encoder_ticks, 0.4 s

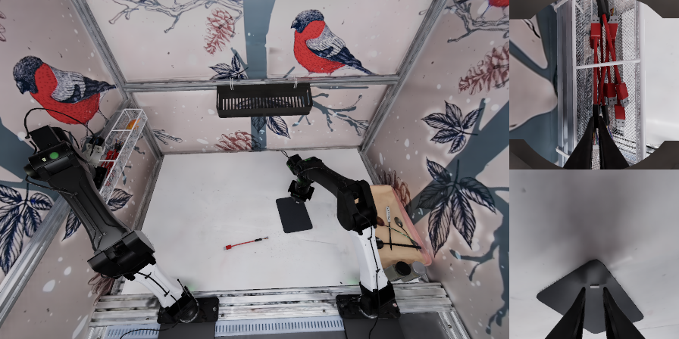R joints 23 136 112 -66 1 49, 423 -129 27, 0 1 -100, -46 -89 -1, 25. L joints 41 106 136 -85 -1 48, 309 577 359, 41 40 -82, -1 -90 -44, 7. Camera -101 73 891, 64 0 -77, -2 -100 -1
2307,3591,3319,1300,2058,2608,25,2515,3253,3599,1076,2035,2592,7

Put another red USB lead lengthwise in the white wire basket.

2306,3590,3326,1297,2057,2605,26,2514,3249,3608,1067,2035,2593,0
